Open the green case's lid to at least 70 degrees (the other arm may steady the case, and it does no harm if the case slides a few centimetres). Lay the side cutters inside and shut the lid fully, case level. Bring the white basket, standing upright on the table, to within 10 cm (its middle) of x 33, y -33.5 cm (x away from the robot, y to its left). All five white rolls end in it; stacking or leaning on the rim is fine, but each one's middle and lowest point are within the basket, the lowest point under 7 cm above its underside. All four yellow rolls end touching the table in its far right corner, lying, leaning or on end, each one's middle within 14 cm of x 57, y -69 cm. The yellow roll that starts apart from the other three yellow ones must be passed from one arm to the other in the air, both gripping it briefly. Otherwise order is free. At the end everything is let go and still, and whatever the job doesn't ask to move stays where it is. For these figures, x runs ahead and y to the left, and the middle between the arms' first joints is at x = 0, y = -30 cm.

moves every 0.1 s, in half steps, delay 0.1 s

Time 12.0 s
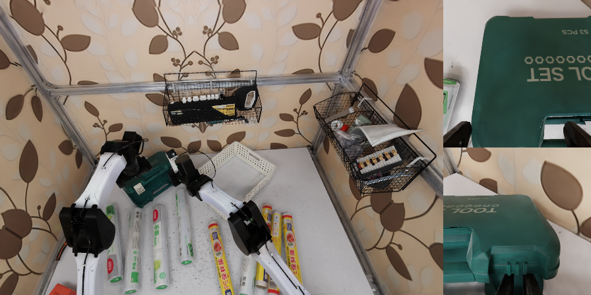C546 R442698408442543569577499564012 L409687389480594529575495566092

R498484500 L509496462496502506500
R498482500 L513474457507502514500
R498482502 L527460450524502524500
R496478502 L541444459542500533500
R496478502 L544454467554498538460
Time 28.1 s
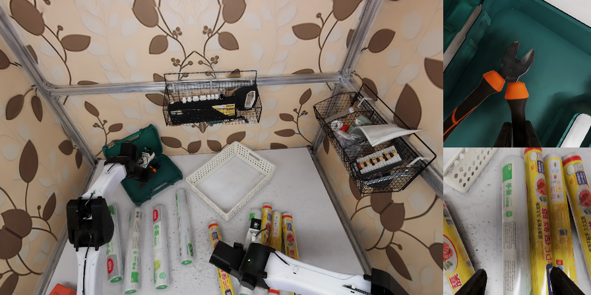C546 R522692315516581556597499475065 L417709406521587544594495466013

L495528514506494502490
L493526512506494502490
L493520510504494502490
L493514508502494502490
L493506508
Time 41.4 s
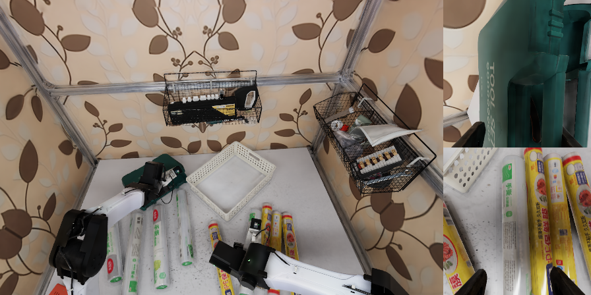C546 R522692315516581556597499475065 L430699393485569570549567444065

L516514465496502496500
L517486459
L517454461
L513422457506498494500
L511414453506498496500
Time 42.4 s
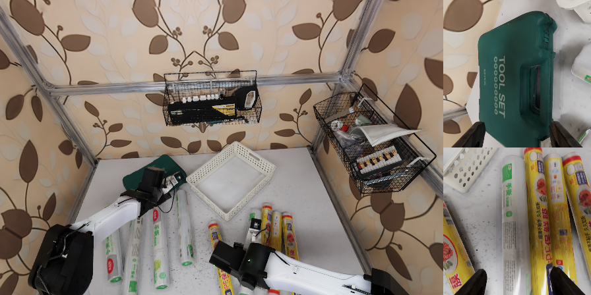C546 R522692315516581556597499475065 L435693380489571570550565442065

L493490486
L495486488
L495486490
L497484492
L498488496
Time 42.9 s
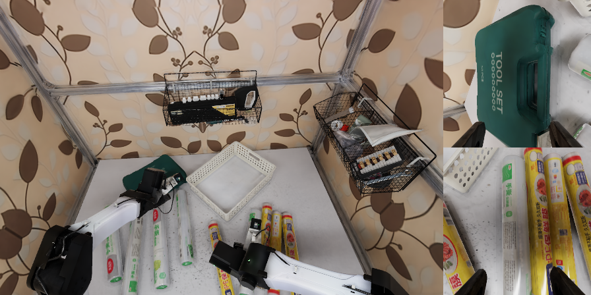C546 R522692315516581556597499475065 L435692379488571569550565442065

L498496496
hold
hold
hold
hold
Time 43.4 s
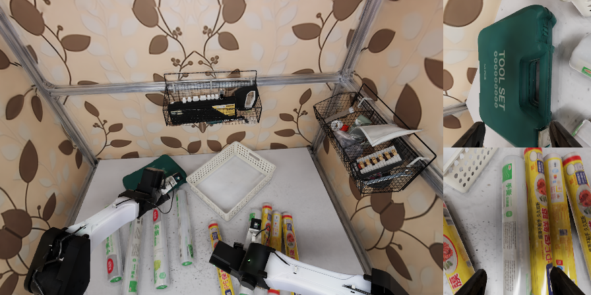C546 R522692315516581556597499475065 L434691378487571569550565443065

hold
L489500487501490492500
L476498472501480486500
L457496453502464474500
L444492442504452466500
L432494435505444460500
L424500433505438458500
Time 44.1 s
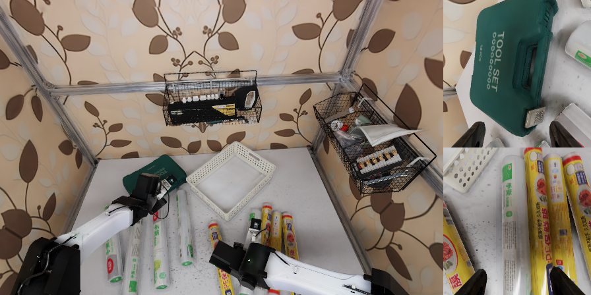C546 R522692315516581556597499475065 L430691370485573567566558452065

L426504433503438456500
L428506431503438456500
R494530504494496502489 L429506429503438456500
R487558507488492503489 L433508427503438454500
R486586507484490503494 L435510428501440454500
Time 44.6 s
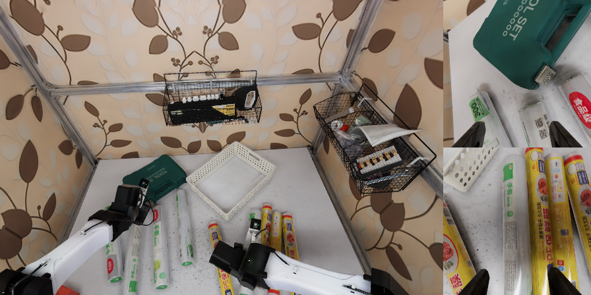C546 R521695315514582555597499476055 L414690355478575562592537488065

R484598507484490501500 L437512428501440452500
R480588507490490503500 L439514426501442454500
R478576507494492506500 L443516426499444454500
R478560507498494506500 L452516435499450458500
R478552507500496506500 L460516443499456462500
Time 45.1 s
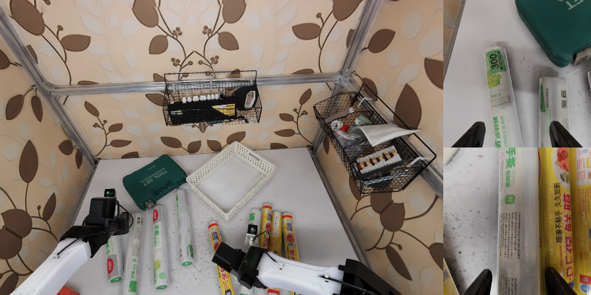C546 R521710316514586549598497479055 L402689342476579557597513522065

R480546507 L473516456496468470500
R482542505 L482516465496476476500
R484530505 L491512479495488486500
R488520503 L497512488497494490500
R492512501 L498510494496498494500
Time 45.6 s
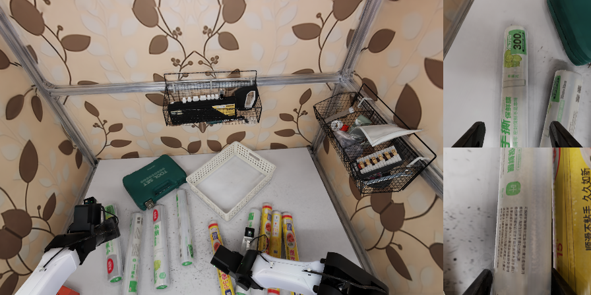C546 R519716317512586550598498480055 L397690336478582553592499540065

R494512500 L498510496
R498512498 L498508496
R502512496 L496508496
R502508496 L498508498
R500504498 L498506498
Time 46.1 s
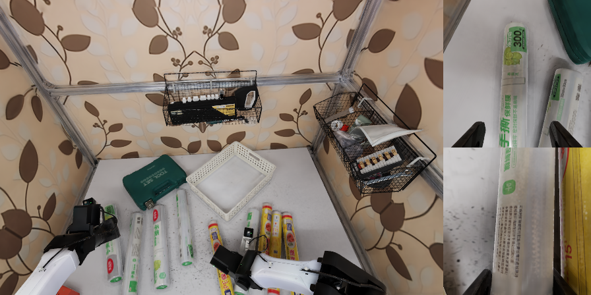C546 R518717317511586550598499480055 L397690335479582553592497540065

L500504500
L500504500
hold
hold
R502498500500500498479
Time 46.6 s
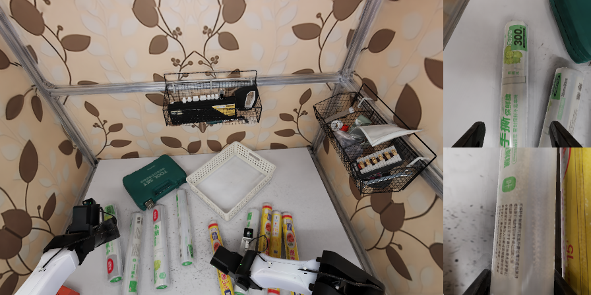C546 R518718317511586549598499480055 L397691335480583552591497540065

R502500500500500498479
R500500500500500500487
R502498500500500500488
R500498500500500498488
hold
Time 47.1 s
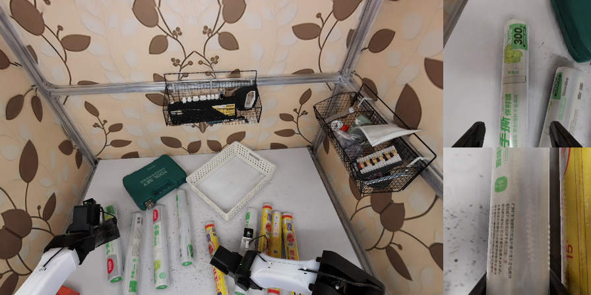C546 R518718317511586549598499480047 L397691335480583552591497540065

R500468500
R500436502
R498386504
R495344508506502504490
R497322516508500507490
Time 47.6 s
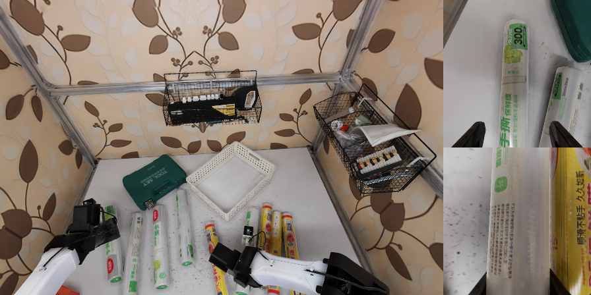C546 R518710316513588547598496481047 L397691335480583552591497540065

R509324517508498501490
R531366552507486490490
R544400589509476485490
R550436626513466483490
R537450643517454485490
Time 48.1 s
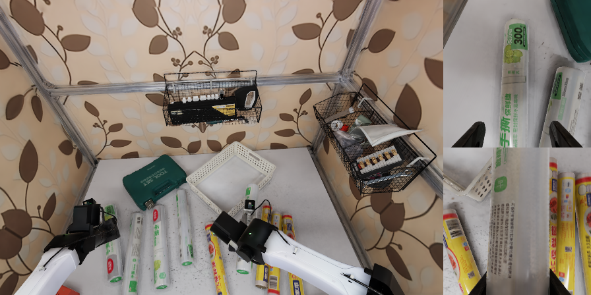C546 R520685326511586549599496484047 L397691335480583552591497540065

R511454659523444489490
R494454674526440494490
R478450683530438496490
R471444691534438498490
R459444694538436499490
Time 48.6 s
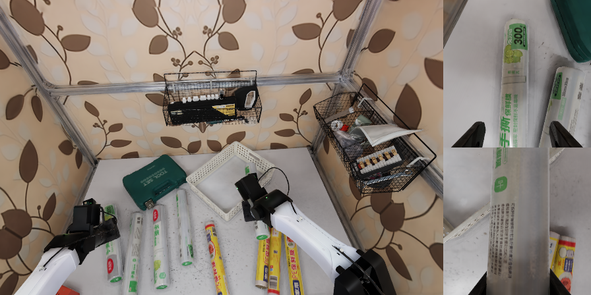C546 R530686355507586551598484513047 L397691335480583552591497540065

R453444693540438499490
R441446691540438499490
R433446690542440501490
R432446684542444501490
R432446674540446501490
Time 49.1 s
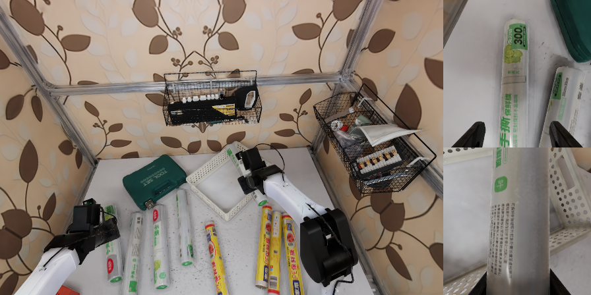C546 R525689384494582556589478541047 L397691335480583552591497540065

R440442652538454503490
R447440631536460504490
R455442609534468506490
R457446599530472506490
R467474578529478510490
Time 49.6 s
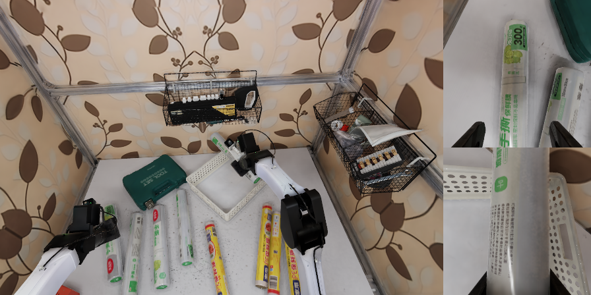C546 R517690409482577562575470559047 L397691335480583552591497540065

R474500558531484516490
R484520537531488520490
R486524531535492522490
R484502537538494525490
R484494529537496522490
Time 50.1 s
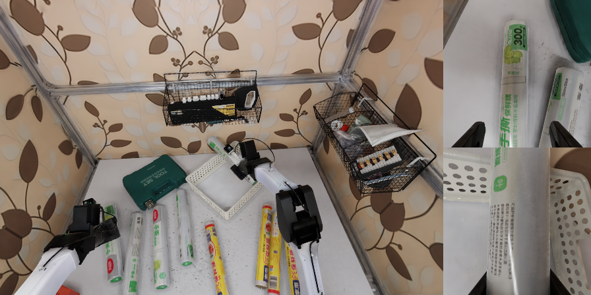C546 R516703413475572564573470562047 L397691335480583552591497540065

R491496519529498520490
R497500512523500518490
R497492508515500513490
R498486506509500509490
R496482506506500506490
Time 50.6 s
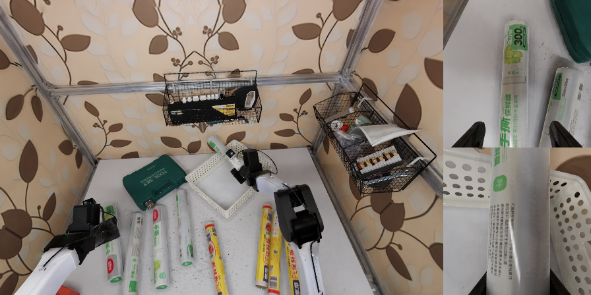C546 R515707415469561573574468558047 L397691335480583552591497540065

R496482504506500506490
R496482504506500506490
R498482504506500506490
R498482504506500506490
R498482504506500504490
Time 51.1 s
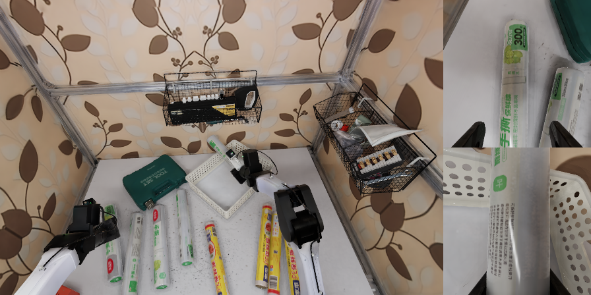C546 R515707415469561573575468558047 L397691335480583552591497540065

R498480504506498504490
R498480506
R498480506
R498480506
R498480506
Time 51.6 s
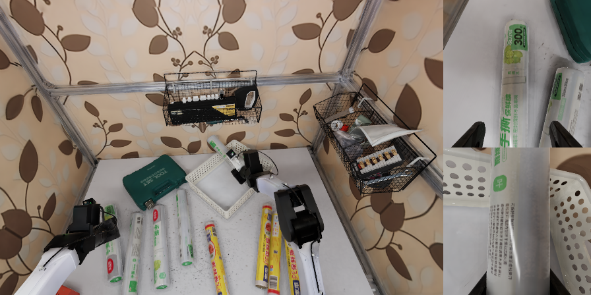C546 R515707415468560573575469558047 L397691335480583552591497540065

R496480506
R496480506504500500514
R496480506504500500511
R498482506504500500508
R498488504
hold
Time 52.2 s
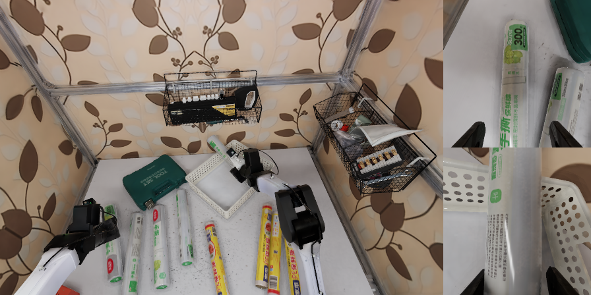C546 R515704416467558575575468558058 L397691335480583552591497540065

R500506500
R512488475
R524472447
R518454403494504500500
R510442376492508501500
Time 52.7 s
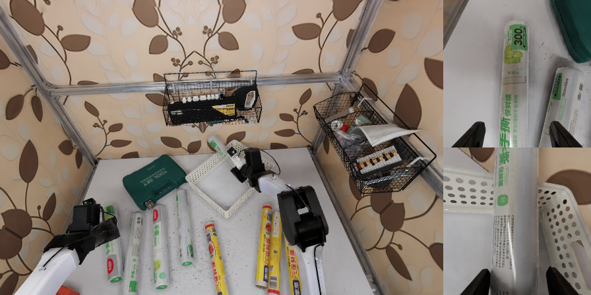C546 R516700412467557575575468558058 L397691335480583552591497540065

R467466370484518505500
R424498371476526506500
R390536370466530506508
R395562367458536505508
R416564370458544503500
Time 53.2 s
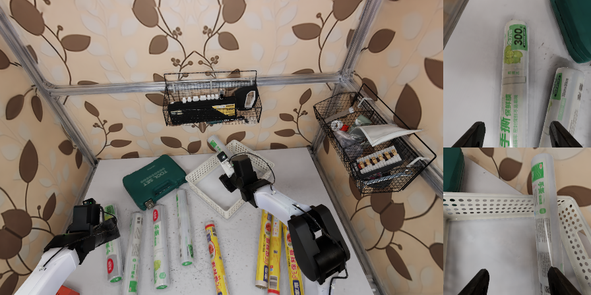C546 R501686389467558574580476554063 L397691335480583552591497540065

R430552375460550501500
R430534381464550502500
R423520387468550504500
R423528389468550502500
R427554385464550496500
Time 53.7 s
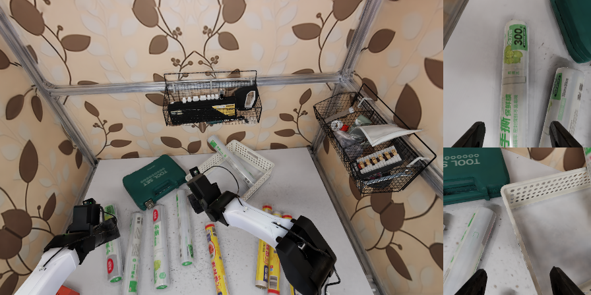C546 R476685364474569568590493542065 L397691335480583552591497540065

R445576394463548490500
R460580403465544486500
R489570429473538482500
R503560448479532483500
R520558469487524479500
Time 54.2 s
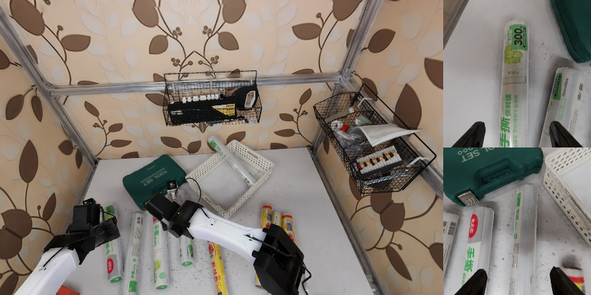C546 R457685345481579559597507523065 L397691335480583552591497540065

R527556484491516479500
R529556492495510478500
R524554496495508478500
R522552495497506478500
R522552497497504478500
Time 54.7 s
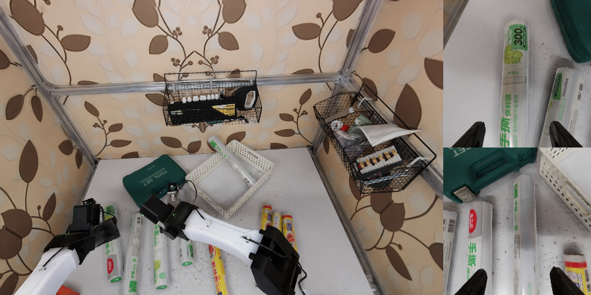C546 R458686344484580558598506518065 L397691335480583552591497540065

R518546495497502482500
R512528495499502488500
R508514497500500494500
R506508496
R504508498
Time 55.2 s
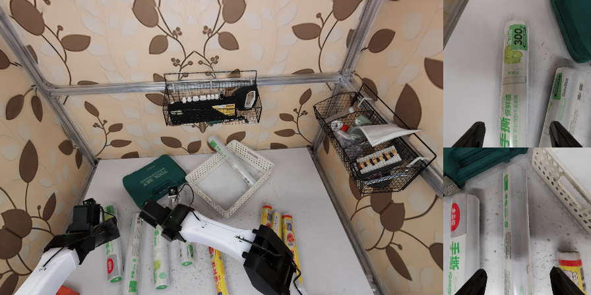C546 R460692343492582557599499516065 L397691335480583552591497540065

hold
R498496502
R496496502
R498496502
R498494502
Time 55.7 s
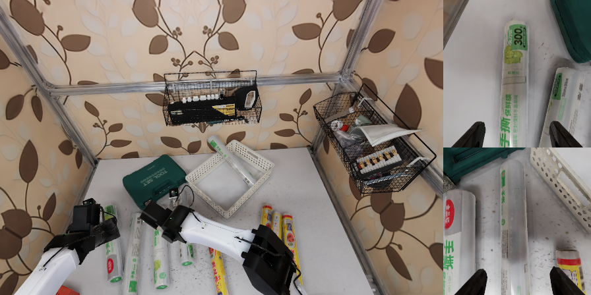C546 R461693343493582557599498516065 L397691335480583552591497540065

R498494502
R498494500
R500494500
R500494500
R500494500
R496524504494498500500
R493552508486496499500
R491588507484494497500
R490622505480492495500
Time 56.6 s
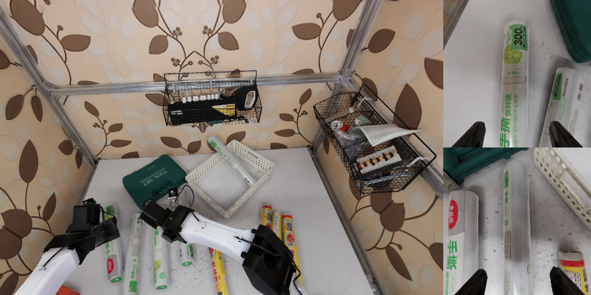C546 R459695343490583556598499518065 L397691335480583552591497540065

R496630504484494495500
R496616502488496497500
R492584501494498502500
R488562505496500506500
R490542505
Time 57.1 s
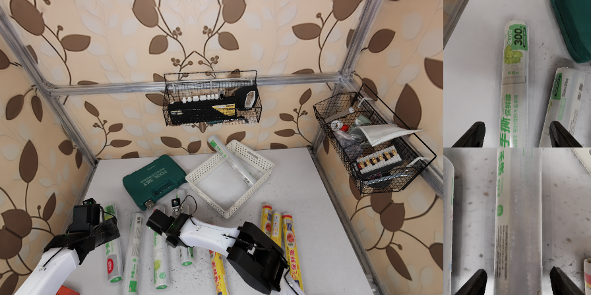C546 R460713343492586551598497520065 L397691335480583552591497540065

R496534504
R500530502
R502528500
R504530498494500498500
R506530498494500498500
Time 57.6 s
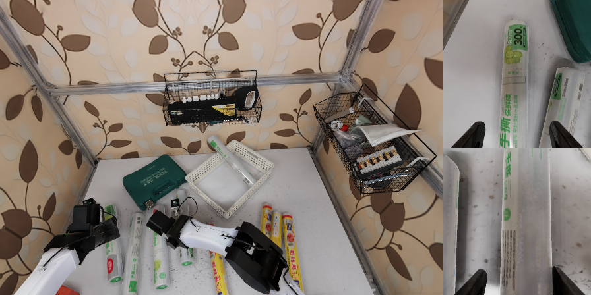C546 R458714344490585551598499520065 L397691335480583552591497540065

R506528498494500496500
R506518500
R502506500
R498496500
R498492500
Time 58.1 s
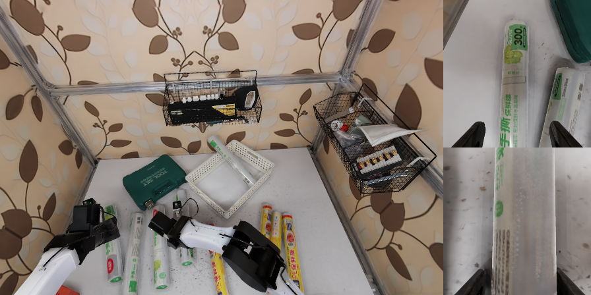C546 R459718344492587549598498520065 L397691335480583552591497540065

R498492500
R498492500
R498492500
R498492500
R496492502
R496494502
R496494502
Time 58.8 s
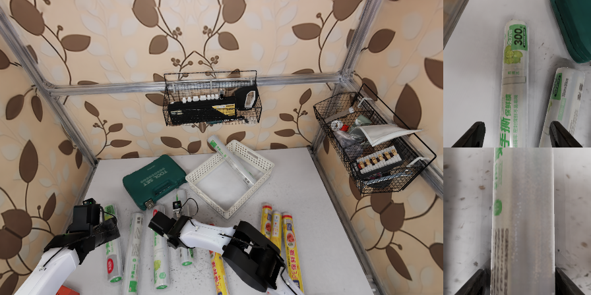C546 R460718344492587549598498520065 L397691335480583552591497540065

hold
hold
R500498502502500502469
R500498502502500502469
R498498502500500502483
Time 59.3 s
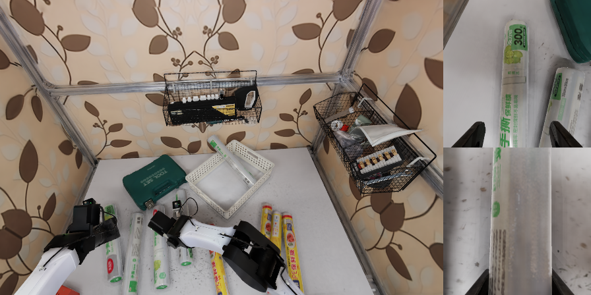C546 R459718344492587549598498520047 L397691335480583552591497540065

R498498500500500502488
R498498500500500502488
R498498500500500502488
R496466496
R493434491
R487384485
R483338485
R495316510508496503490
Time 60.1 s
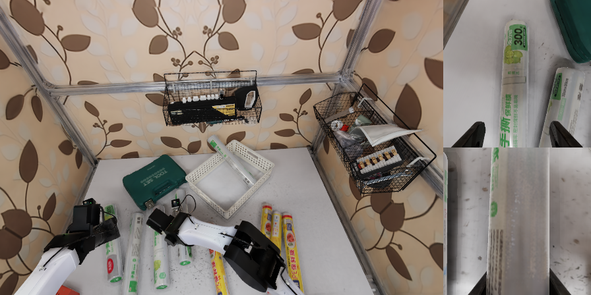C546 R458710343494588547598496520047 L397691335480583552591497540065

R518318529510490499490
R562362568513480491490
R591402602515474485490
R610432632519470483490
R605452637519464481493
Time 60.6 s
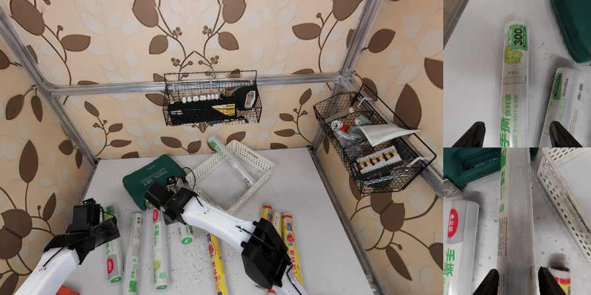C546 R463688355490585552596494529038 L397691335480583552591497540065

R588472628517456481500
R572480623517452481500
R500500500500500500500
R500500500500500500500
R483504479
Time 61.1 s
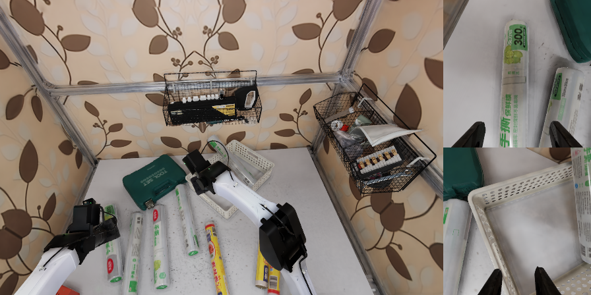C546 R482684377491582557591483538035 L397691335480583552591497540065

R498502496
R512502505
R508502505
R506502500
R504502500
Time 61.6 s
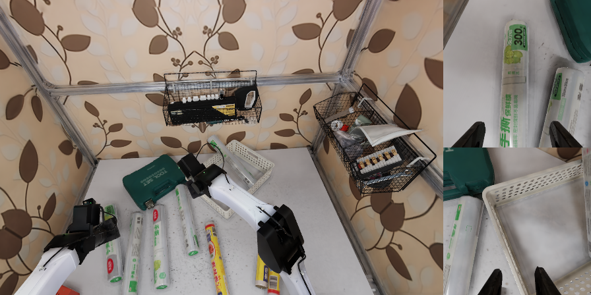C546 R479684375490582556591484539035 L397691335480583552591497540065

R504502500
R488510475498506504530
R469518450497510508530
R447530416495516514516
R425520393499522522500
R421502397504524526500
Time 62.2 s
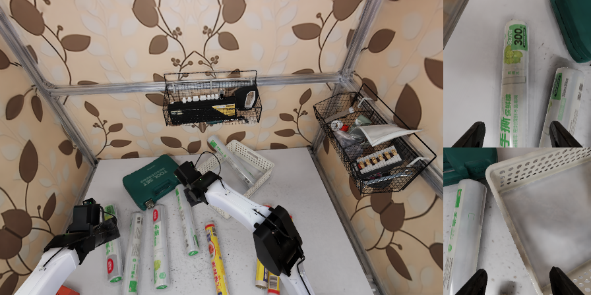C546 R475693365492585551592487536064 L397691335480583552591497540065

R430490413506526528500
R454484445508526525500
R472482466507524520500
R489480485507520514500
R494476494507514511500
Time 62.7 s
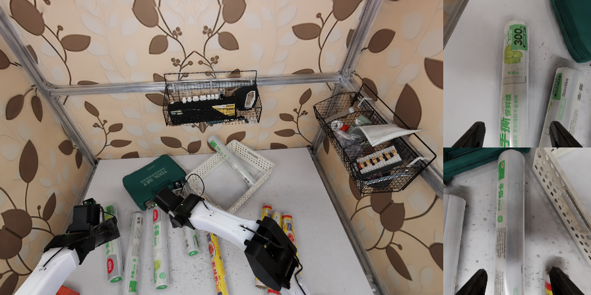C546 R464696351489585552596496527064 L397691335480583552591497540065

R498474498508510507500
R498476498508506505500
R498476496508504505500
R496478496506502504500
R498484498
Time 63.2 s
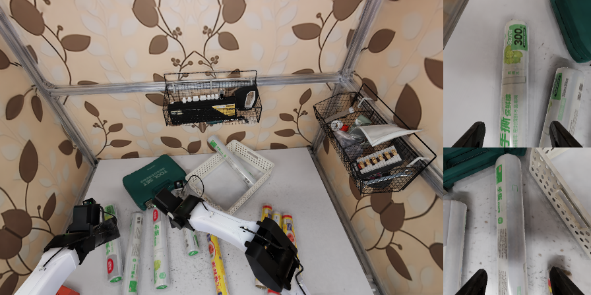C546 R464694351489583554597498523064 L397691335480583552591497540065

R498494500
hold
hold
hold
R500504500
hold
hold
R500504500
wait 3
R496532504494496496500
R490562505488492493500
R486598507484490493500
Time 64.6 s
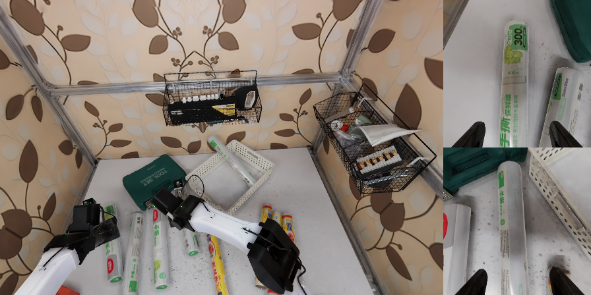C546 R464693351487582555597499524064 L397691335480583552591497540065

R485630509480488493500
R490630505484490493500
R498618506488494495500
R496590506494496500500
R494572506
